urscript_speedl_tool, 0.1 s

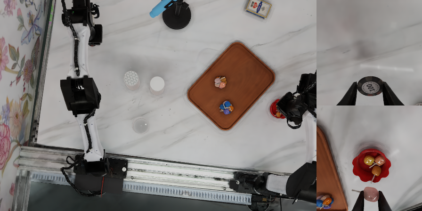R 472 1247 100, 0 100 2, 70 1 -71, 20. L -236 1278 366, 0 100 0, 100 0 1, 38. Camera 1333, 1 100 9, 100 -1 0

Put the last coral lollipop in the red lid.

speedl(in_tool([0.042, 0.019, 0.077, 0.00, 0.00, 0.00]), a=5) # right
rq_move(233) # right
speedl(in_tool([0.000, 0.000, 0.000, 0.00, 0.00, 0.00]), a=5) # left
rq_move(170) # left
